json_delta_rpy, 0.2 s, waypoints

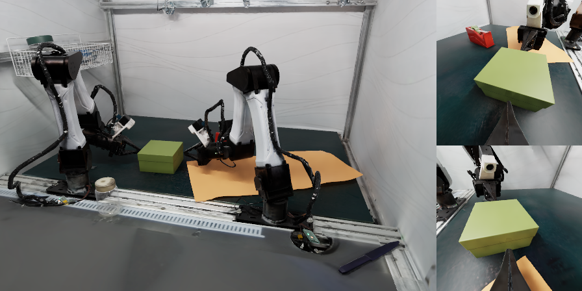R 240 28 55, 13 96 -24, 99 -14 0, 0. L 218 212 56, 32 -87 -37, -93 -36 2, 0. Camera -679 -314 495, 89 22 -39, 24 -97 0

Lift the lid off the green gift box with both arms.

{"right": {"position": {"x": -6.8, "y": 17.4, "z": 0.7}, "rotation": {"roll": 0.6, "pitch": -0.6, "yaw": 2.6}}, "left": {"position": {"x": 4.9, "y": -10.7, "z": -0.8}, "rotation": {"roll": -0.4, "pitch": 0.6, "yaw": -3.8}}}
